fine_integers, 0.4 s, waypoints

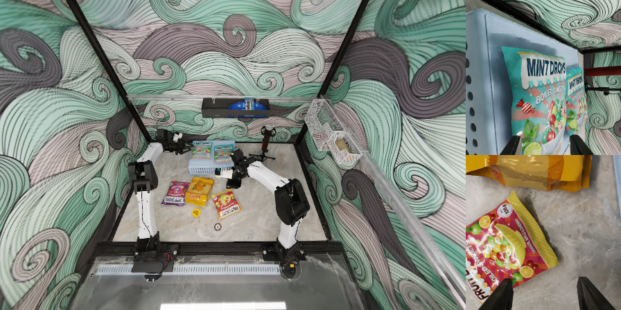R 319 -38 125, 7 46 -88, 99 -13 1, 52. L 581 219 131, 37 -81 -46, -4 -51 86, 37. Camera -118 -49 894, 64 -1 -77, -1 -100 1
31945,-3758,12451,-20891,-18327,-5318,5209,58134,21911,13144,20629,1869,4275,3716

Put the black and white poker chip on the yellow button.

25676,-2746,10838,-18185,-23272,-4647,5226,56870,23720,13637,20467,2347,3055,3720
